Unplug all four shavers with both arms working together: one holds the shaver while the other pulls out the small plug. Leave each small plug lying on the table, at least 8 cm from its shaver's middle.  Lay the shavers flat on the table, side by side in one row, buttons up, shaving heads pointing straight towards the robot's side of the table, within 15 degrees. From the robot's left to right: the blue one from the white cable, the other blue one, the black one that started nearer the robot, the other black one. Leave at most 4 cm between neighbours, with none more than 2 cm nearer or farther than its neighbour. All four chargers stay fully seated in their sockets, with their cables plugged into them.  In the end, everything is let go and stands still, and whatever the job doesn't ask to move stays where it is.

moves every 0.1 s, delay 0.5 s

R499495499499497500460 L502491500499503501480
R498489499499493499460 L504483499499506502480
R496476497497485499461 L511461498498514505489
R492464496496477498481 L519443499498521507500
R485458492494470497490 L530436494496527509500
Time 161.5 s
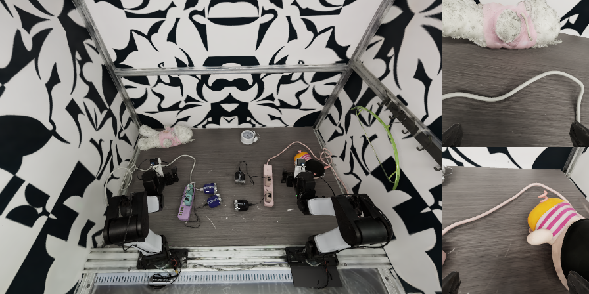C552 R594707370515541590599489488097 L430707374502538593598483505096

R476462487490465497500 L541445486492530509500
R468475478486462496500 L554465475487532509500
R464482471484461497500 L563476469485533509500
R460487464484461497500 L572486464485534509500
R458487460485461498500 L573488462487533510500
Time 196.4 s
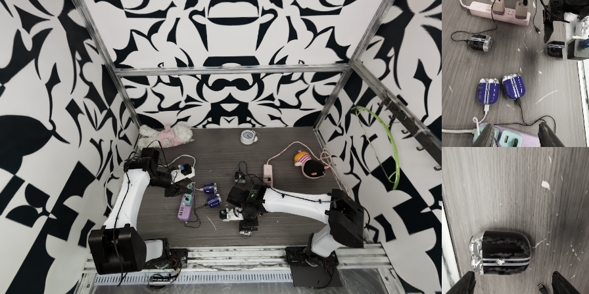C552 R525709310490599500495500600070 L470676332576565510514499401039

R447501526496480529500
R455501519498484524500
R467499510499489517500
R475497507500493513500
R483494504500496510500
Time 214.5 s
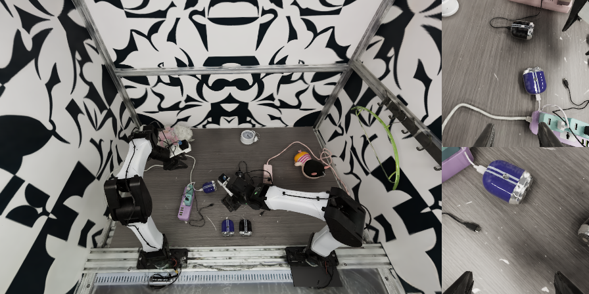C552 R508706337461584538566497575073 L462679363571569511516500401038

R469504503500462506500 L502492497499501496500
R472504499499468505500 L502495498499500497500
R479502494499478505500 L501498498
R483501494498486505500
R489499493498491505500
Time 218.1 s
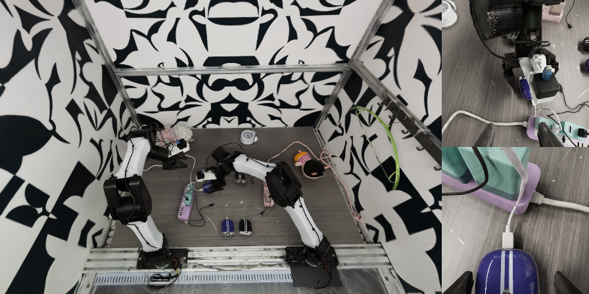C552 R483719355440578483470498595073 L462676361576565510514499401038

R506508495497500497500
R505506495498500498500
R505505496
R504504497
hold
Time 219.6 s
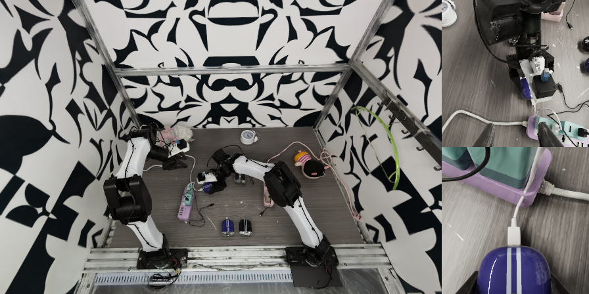C552 R484723354442579482470500595057 L462676361575565510514499401038

R503479520498504510490 L507507501
R503468529497506517490 L513512502
R504455530496508524490 L523521503
R503445528496509529490 L532525505
R500439517497508529490 L535525507504500500500
R495429512500507529490 L534522511506499500500
R491432509503505526490 L528517514508498500500
R490440507504503522490 L524513514508498500500
R489453505504501516490 L518509514508498500500
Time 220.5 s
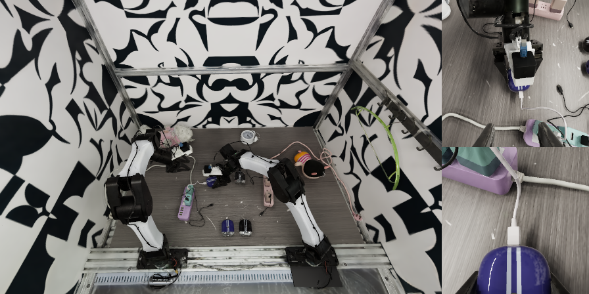C552 R490721362433572482477504597057 L466683361576565507514494401038

R491463504504500512490 L516506513507499500500
R492468503504500509490 L512502511506499500500
R493470502505500508490 L509501509505499500500
R493471502505499507490 L506500506504500500500
R494471502506499507490 L504499504503500500500
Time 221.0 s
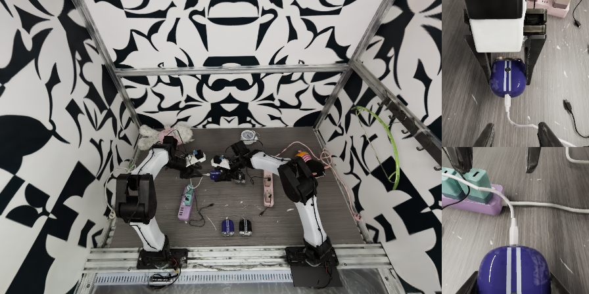C552 R493709365417554486487506599057 L478695360575565506513493401038

R494473503505499506490 L504498503
R496479503504500505490 L503498502
R497490502502500503490 L504498501
R498498501 L503498501
R500502500 L503498501
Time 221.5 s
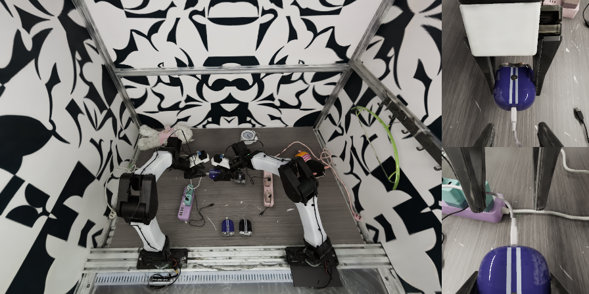C552 R492707365414550486487506599057 L481698363575565509515496401038

R501504500 L501498501
R501504500 L501498501
R501504500 L500498501
R501504499 L500498501
R501504499
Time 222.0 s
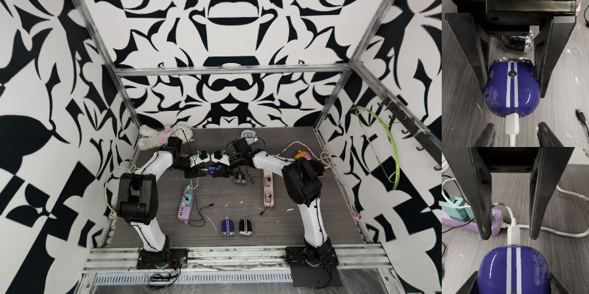C552 R490700366412545488487500599057 L482697363575565509515497401038

R501504499
R501504500
R500503500
R500503500
R500503500
R501503500
R501503500
R500502500
R500502500
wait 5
L500499500500500500463
L500499500500500500463
L500499500500500500484
L500499499500500500492
L500499499500500500492
L500500499500500500492
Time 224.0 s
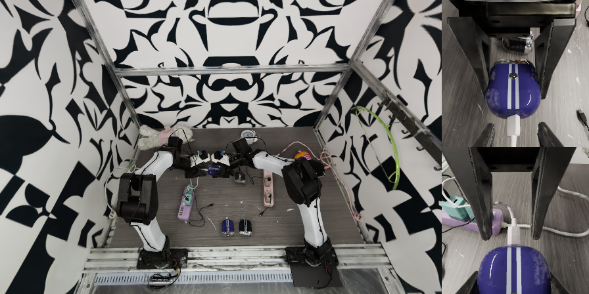C552 R490700366412545488487500599057 L482697363575565510515498401027

R502502501 L499499499
R503502502 L497498499
R507503502 L492497498
R511504502 L488496498
R515506502 L485495497
R519507504 L481495497
R522509505499502497490 L478495498
R526510507499503496490 L476495499
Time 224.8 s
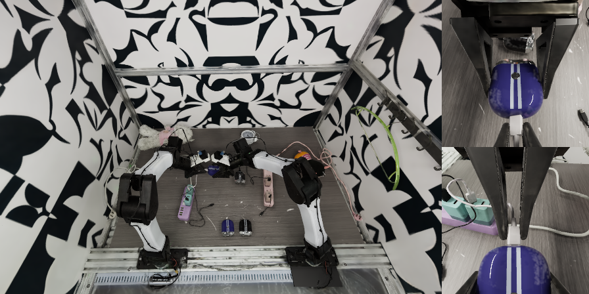C552 R490700366412545487486501599057 L482697364575565510515499401010

R526511508499504495490 L477497500
R518505506500503497490 L487499500
R504496500 L497502498
R498494495 L500504498
R498494494 L500503499
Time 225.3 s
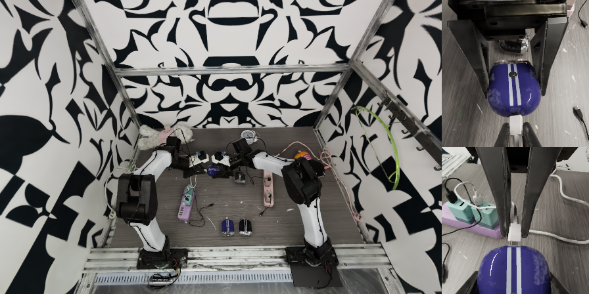C552 R491700365411543485483499599057 L480696362576564509512499401010

R498494495 L500503499
R499494496 L500503500
R499492498 L500503500
R500492500 L500503500
R500494501 L500503500
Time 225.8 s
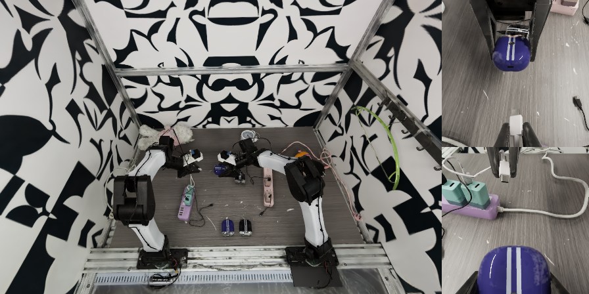C552 R498704368412546489488502599057 L474694363575565511516499401010

L500503500
L500502500
L500502500
L500502500
L500502500
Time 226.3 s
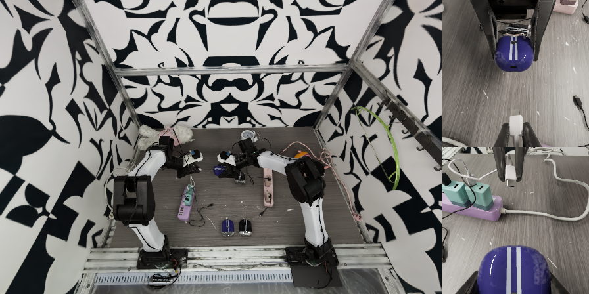C552 R498703367412546488487501599057 L474694363575565511515500401010

L500502500
L500502500
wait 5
R501500496499504499490
R502500491498507499490
R504498479496517497490
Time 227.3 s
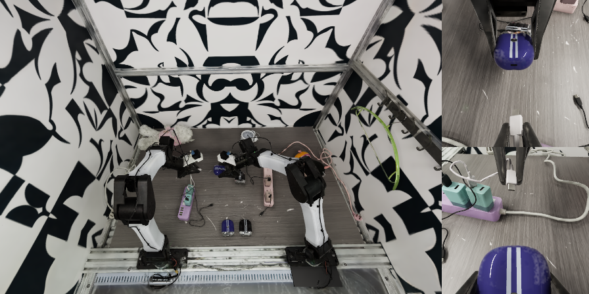C552 R498702367412546488487501599057 L474695363575565511515499401010

R503493472496524496490
R500488469497531495490
R498484474498536496490
R498487478498540495490 L501500500
R500492480497543495490 L501501499499500501491
R500496482496545495490 L504503496498498505491
R502498482496546495490 L506505493497496508491
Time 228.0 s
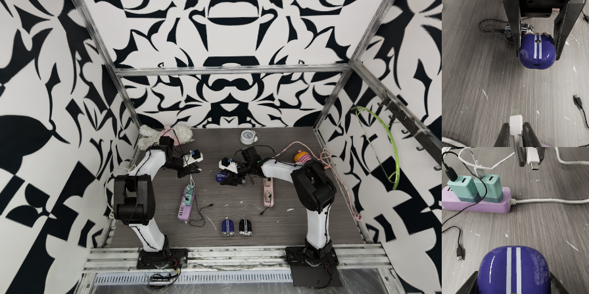C552 R501705356415552497501508600057 L474695363575565511515499401010

R502500483496547495490 L508507490496493512491
R504502482495548494490 L508508487495490516491
R506506481495549493490 L506509488496488518491
R505505482496550493490 L504511490496486519491
R501506484497550493490 L501515492496485520491
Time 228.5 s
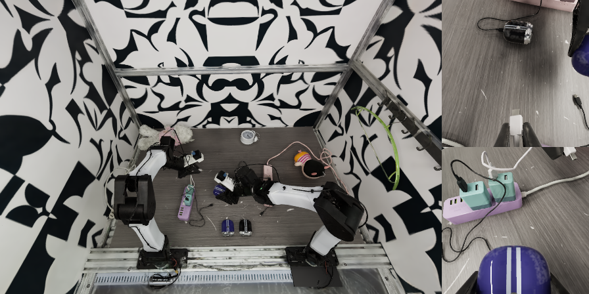C552 R498701337425562525539509592057 L475696362574567510514499401010

R503515483497550491490 L499517494496484520491
R506524482497550489490 L498518497497484520491
R509527481497549488490 L496519498497484520491
R511531483499544488490 L494520500498485519491
R513533485501538488490 L494523500497486518491
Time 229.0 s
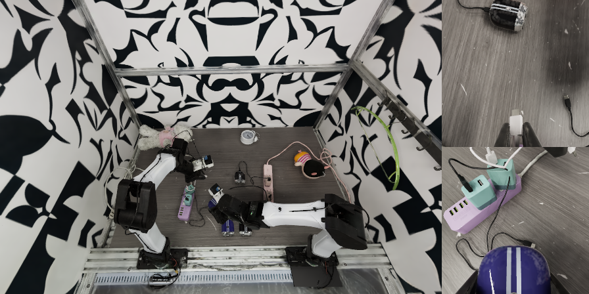C552 R492700321448571548575511565057 L481700356558581508521494402010

R517535492503528489490 L493526502497488514491
R517535497505520491490 L493526503499490511491
R517531503506513493490 L494523504501492506491
R513527506507508495490 L495523503502494504491
R509522507508505496490 L497521503501495502491
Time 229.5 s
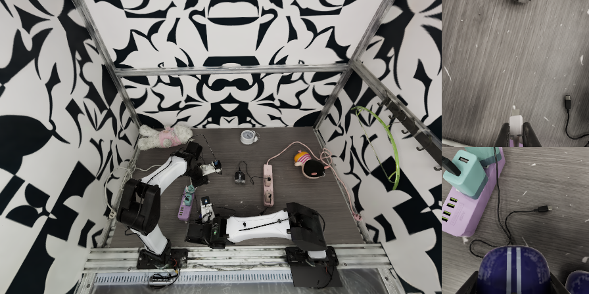C552 R483707308481581556597508521057 L483707353536593509533496406010

R508520508508503496490 L499518504502496501491
R508518508508502495490 L500512504502497500491
R509515507507502495490 L499507503502497500491
R509512508507502495490 L499504503
R509510508507501495490 L499504501
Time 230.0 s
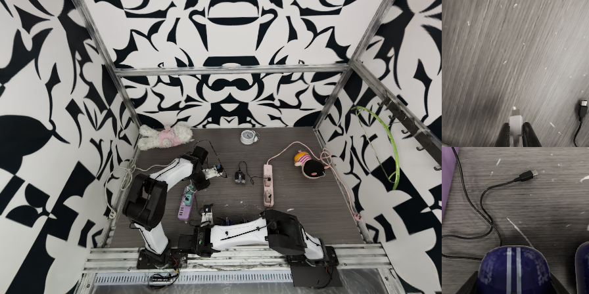C552 R485718305497583555600503502057 L482716352525597508540497408010

R509510508507501495490 L498504501
R510510507507501495490 L498504500
R509510507507501495490 L498504500
R506506505505501496490 L499502500
R503501503503500498490
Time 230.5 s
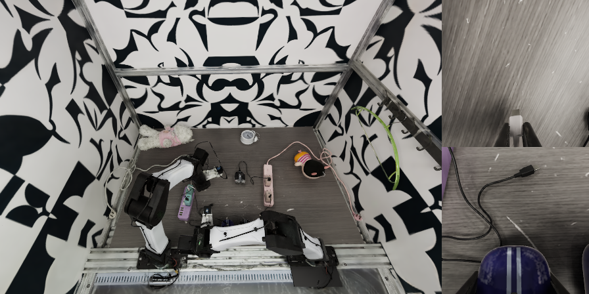C552 R485720305497583556600503500057 L482719353525597509541498409010

R503501502
R502501501
R502501501
R502501501
R502501501
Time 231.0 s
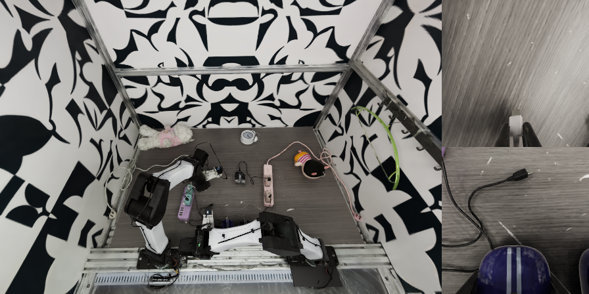C552 R486723306500580560600500500057 L481720353524597510543499410010

R502501500
R502501499
R502501499
R502501500
R502501500
hold
R501501499
R501501499
R501501499
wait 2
R501501499500500500518 L500500500500501500520
R501501499500500500518 L500500500500501500519
R501501500500500500515 L500500500500501500515
R498499500
R496499500
R496499500
R496496500 L500498500
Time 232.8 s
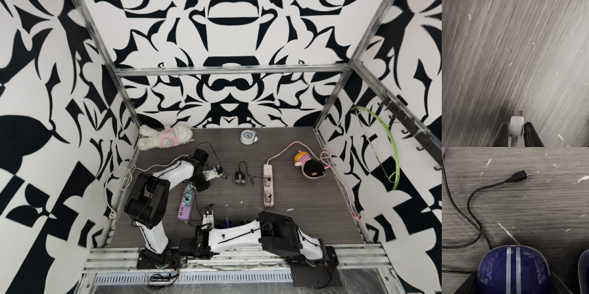C552 R487723306501579561600499500066 L482720353524597510543499410020

R496494500 L500495500
R496485500 L500487500
R497477500 L500478501
R497463500 L502466505
R497449500 L503456508503499498500
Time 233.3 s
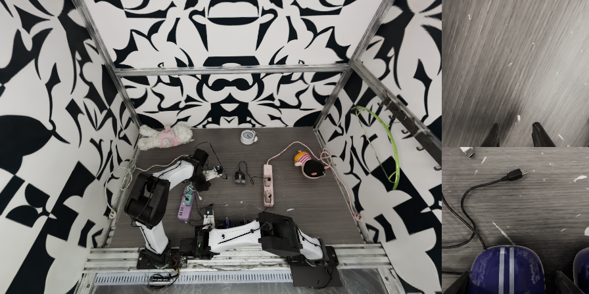C552 R488723306502579561600498500074 L481720353524597510543499410028

R505433501500498504500 L504453511503499498500
R513422501500496504500 L505454511
R528419503501489505500 L507459513
R540424504502482504500 L510463515
R552436507502474503464 L514473516499496500540
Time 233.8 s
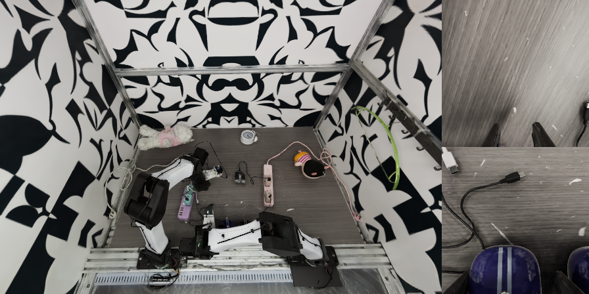C552 R488721306504579561600495500074 L481716353523597508543497410028

R551443511503469505464 L518481517499492499540
R548452517503466506481 L521488517501485498530
R544456519503463507500 L524490520503478497510
R540462523503461508500 L528495521506473495505
R538465526503459508500 L532498525508470494500
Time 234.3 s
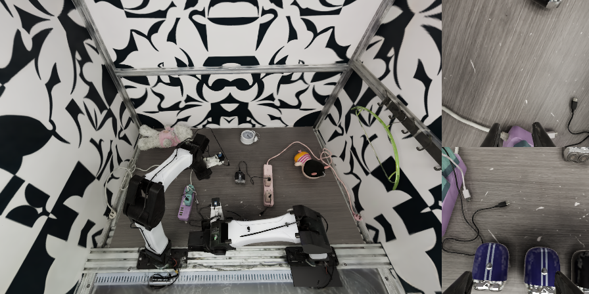C552 R499697306495579561599498511066 L485699360525596513542501409037

R532470532504457508500 L533503525510469493500
R526473535505454507500 L533507524511468493500
R515478540506450507500 L532512521511467493500
R506479543507446509500 L532515518511466493500
R494477548509444512500 L531516516512466492500
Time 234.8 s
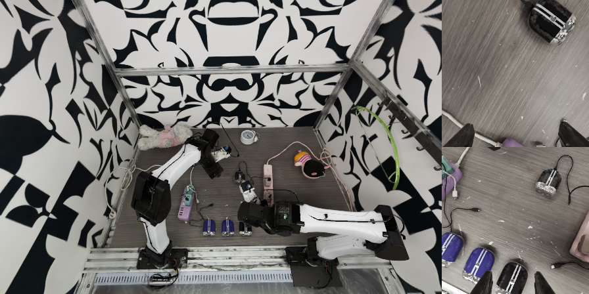C552 R527682317472578556590501544038 L494695364525595519556502417076

R487472553511444515500 L530516515512465492500
R481473554513446515500 L528516514513465491500
R478475554513448515500 L527516513514465491500
R477479550512453514500 L524516510513467492500
R479482545510458514500 L521514509513468492500
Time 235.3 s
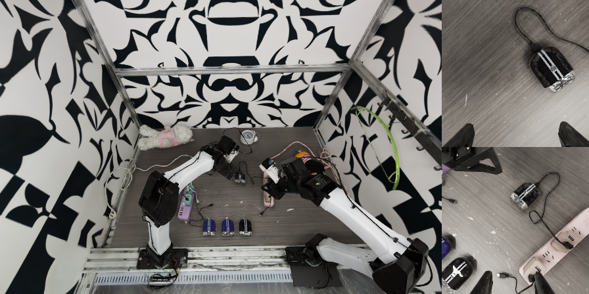C552 R549680339455580540570505571038 L508700366521591535579505439076

R481484531508466513500 L516510510512472493500
R484485520505473511500 L512505511511476493500
R487484506503480510500 L509498513510481493500
R488483501501485509500 L507494513509484494500
R491485494500490508500 L506491513508489495500
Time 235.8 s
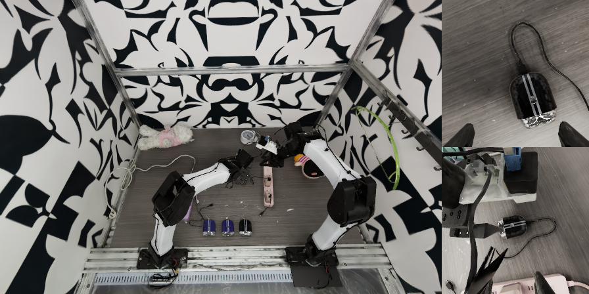C552 R547679369434574512523505597038 L521709365512586550595505468076

R492486493499494508500 L505492512507492496500
R493487492499496507500 L503493511506494497500
R493486495500498507500 L503494511505495498500
R492486497500499507500 L503494510505496498500
R492486498500499507500 L503495510505496498500
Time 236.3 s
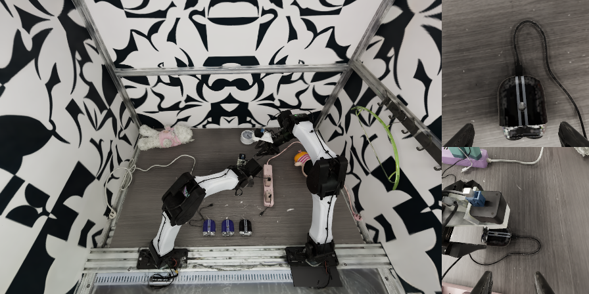C552 R544679380429571497495500600038 L524713364504582557599503488076

R493488498501499506500 L503495508504497498500
R495490499501499505500 L502497506503498499500
R497495499500500503500 L502498503
R499496499
R500498500
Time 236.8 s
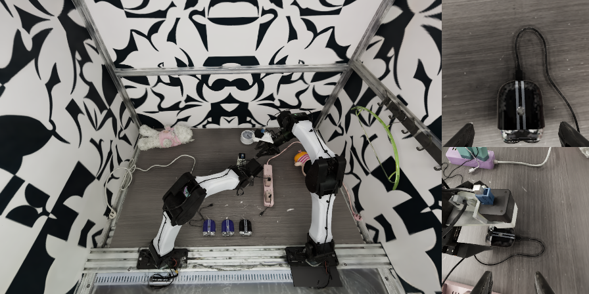C552 R543678379428569494492501600038 L524712365504581559600501492076

hold
hold
L501505501
L501509503
L502516505
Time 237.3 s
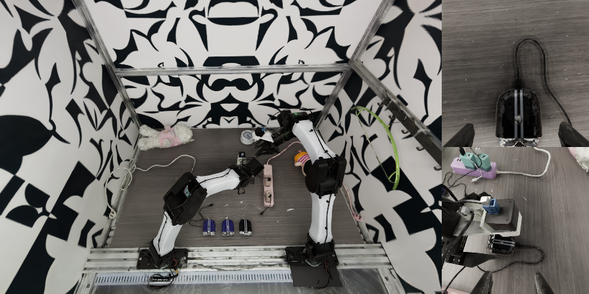C552 R542676379425566493491500600038 L525711367503579562600500495076

L502519506
L501519506
L500517504
L499514503
L497514501
L495516500
L494517499
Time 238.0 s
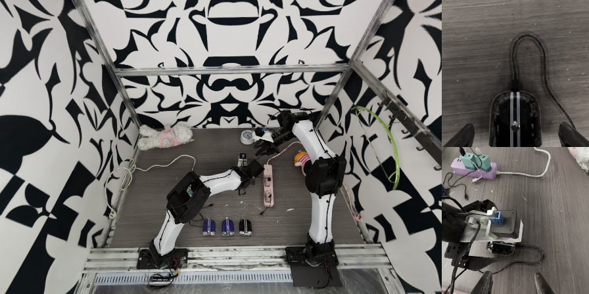C552 R542676379425566493491500600038 L526716368503579562600501495076

L493518498
L493518498
L493515498
L493511498
L493509498
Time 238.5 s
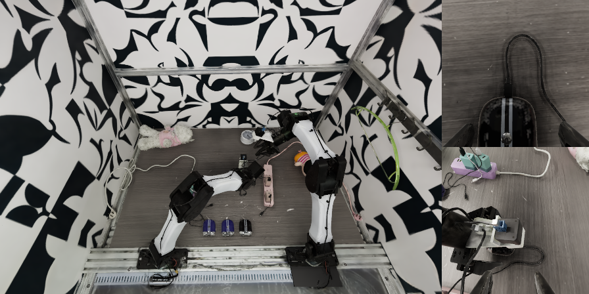C552 R542676379425566493491500600038 L528719369504578563600499495076

L493509498498500502500
L492509498498500502500
L492509498497500502500
L494508497498500502500
L496505498
